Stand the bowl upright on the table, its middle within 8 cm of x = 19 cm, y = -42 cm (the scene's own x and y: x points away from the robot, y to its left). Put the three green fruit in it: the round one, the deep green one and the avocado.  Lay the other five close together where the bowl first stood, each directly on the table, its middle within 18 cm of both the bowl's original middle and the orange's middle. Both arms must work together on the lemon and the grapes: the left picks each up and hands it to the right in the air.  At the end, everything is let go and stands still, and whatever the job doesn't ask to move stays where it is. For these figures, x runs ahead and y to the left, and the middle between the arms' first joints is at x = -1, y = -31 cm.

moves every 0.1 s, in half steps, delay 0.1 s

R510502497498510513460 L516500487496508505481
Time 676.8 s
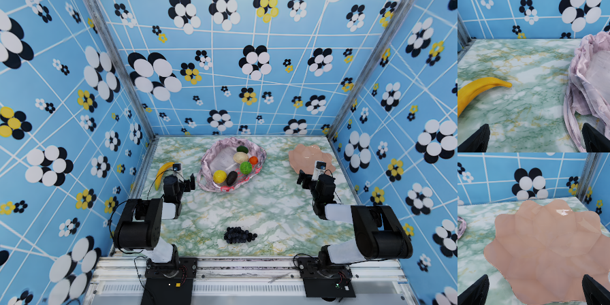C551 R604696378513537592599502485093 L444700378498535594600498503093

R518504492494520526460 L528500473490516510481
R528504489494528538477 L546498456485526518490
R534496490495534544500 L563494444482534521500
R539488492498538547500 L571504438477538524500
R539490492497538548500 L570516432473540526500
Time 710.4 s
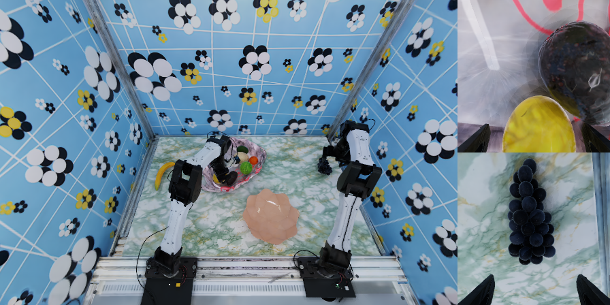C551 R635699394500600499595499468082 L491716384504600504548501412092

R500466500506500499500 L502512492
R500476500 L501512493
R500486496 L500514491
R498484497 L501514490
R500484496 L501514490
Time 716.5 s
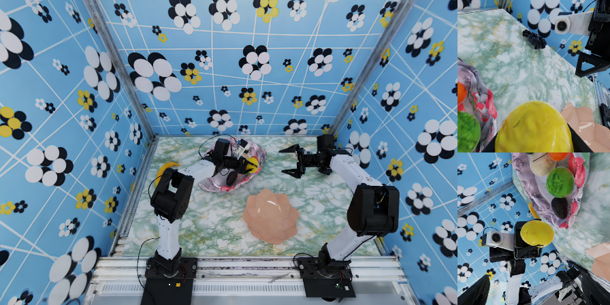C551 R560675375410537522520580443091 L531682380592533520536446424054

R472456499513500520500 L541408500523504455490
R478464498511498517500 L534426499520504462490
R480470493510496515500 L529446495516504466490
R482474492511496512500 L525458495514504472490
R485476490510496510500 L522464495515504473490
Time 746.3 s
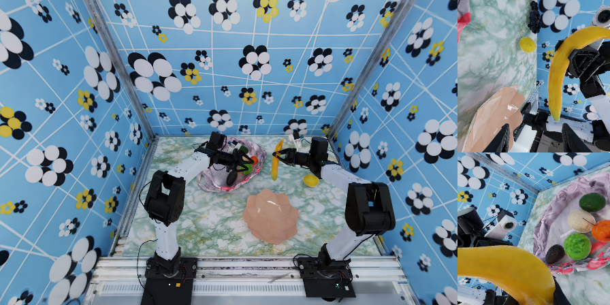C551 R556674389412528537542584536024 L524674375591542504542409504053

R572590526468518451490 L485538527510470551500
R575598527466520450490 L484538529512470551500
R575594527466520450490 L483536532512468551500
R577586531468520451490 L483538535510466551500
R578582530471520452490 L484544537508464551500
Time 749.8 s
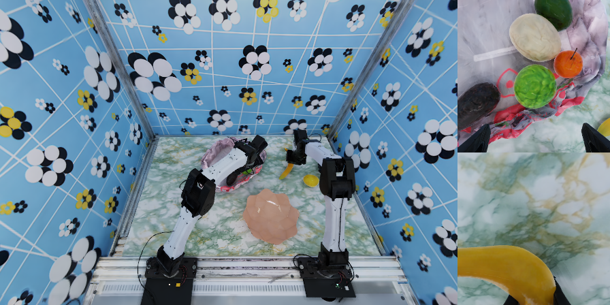C551 R592720412497595530598509482024 L523696391500589545590480538092

L500496500
L502496499
L502496499
L502496499
L500496500
L500496500
hold
L502496499
L502496499
L502496499
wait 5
R500498500500500500525 L496500518497498502500
R500500500500500500525 L494504535495498503500
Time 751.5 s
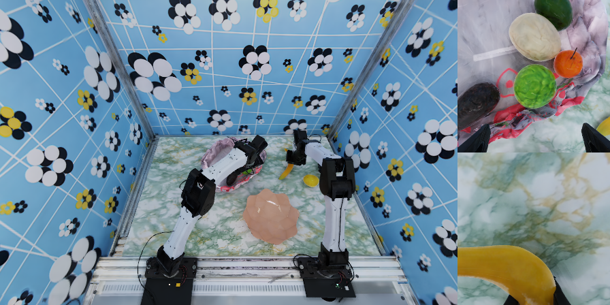C551 R592720411497595530598509482025 L523696391501589545590480538092

R500500500500500500521 L495518549490498503500
L486552549484498509500
R500478496 L483588530481500511500
R500458491 L489602513482502512500
R501432486 L496600497483504511500
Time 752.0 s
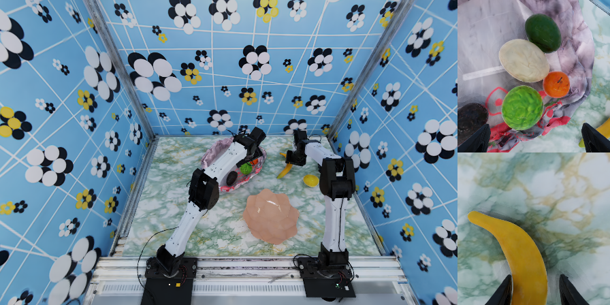C551 R592721411497596529598508481047 L523696401501589545588478541092

R500402484 L503594498485504510500
R500378488507500501500 L506590499487504510500
R500368496512500500500 L507580501489504509500
R500380500512500500500 L507562501492504507500
R502402495509498500500 L506544503495504503500
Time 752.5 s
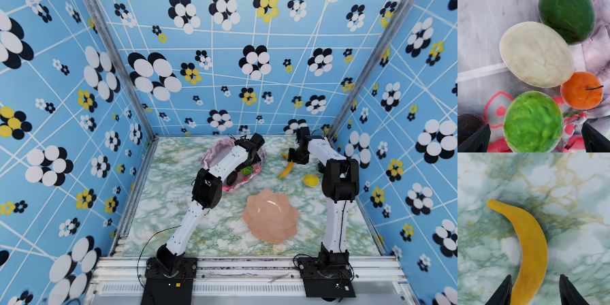C551 R592710407497597526598508481047 L523708401498592539589484543092

R501420493507498501500 L505538502
R501428493507498501500 L505538502
R499430498509498500500 L505540502
R499426503512498500500 L504544500496504505500
R498426505512498500500 L502548499496502505500
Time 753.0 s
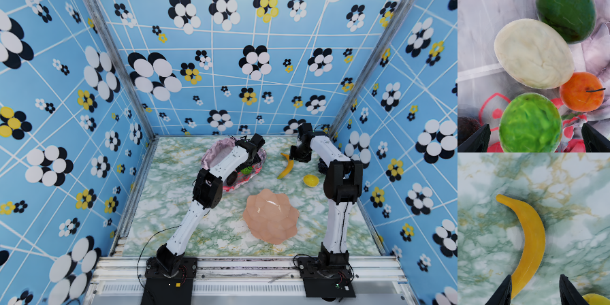C551 R592704404497597524598507481047 L523709402499592539589483543092

R499428507512498500500 L503552498496502505500
R499434507512498500500 L503554496494504506500
R499442507512498500500 L500552496494504506500
R498448505512498500500 L500552496495502507500
R498448508513498499500 L502554495495502507500
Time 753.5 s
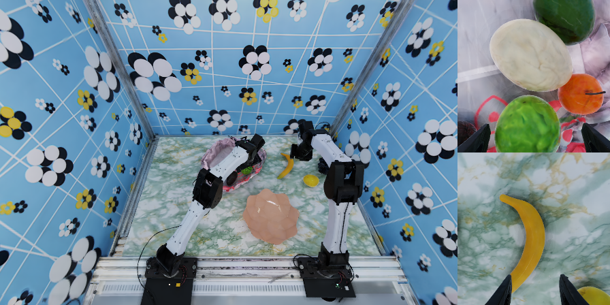C551 R592702404497597524598507481047 L524710402499592540589483542092

R499446510513498499500 L500550496495502507500
R499448510513498499500 L499548494495502507500
R500454509512498500500 L498550492493502508500
R500468509509498500500 L498550492493502508500
R500488504 L498546492493502508500
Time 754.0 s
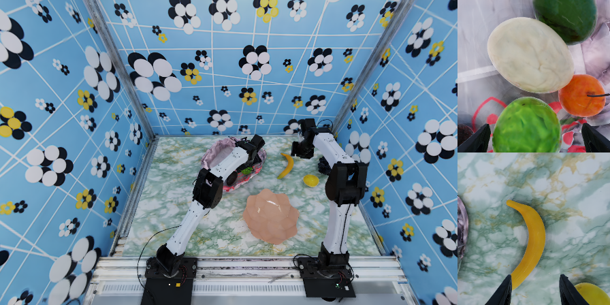C551 R592696405497596529598508482047 L524711402499592540589482542092

L499540494494502506500
R500508500 L500522496496502505460
R502508499 L500504500499502503460
R500508500 L498494501501502502460
R500508500 L499492503503502501460
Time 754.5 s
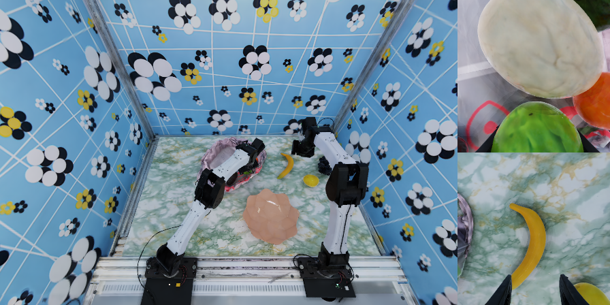C551 R592694405497595530598509483047 L524718401497593536590487542062

R500508500 L499492503503500501460
R500508500 L499492503502500499460
R500506500 L499494503
R500506500 L501494502
R502506499 L499494503
R500506500 L501494502
R500506500 L501494502
R500506500 L500494500
R500506500 L500494500
R500506500 L498494501
R500506500 L500494500
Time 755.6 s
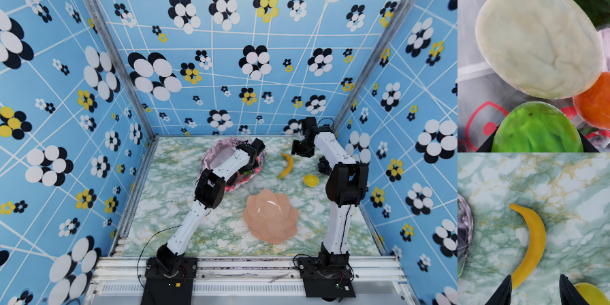C551 R592694405497595530598509483047 L524718401497593537590487542062

R500506500 L500492500
R500506500 L498492501
R500506500 L500494500
R500504500 L500494500
R500506500 L500494500
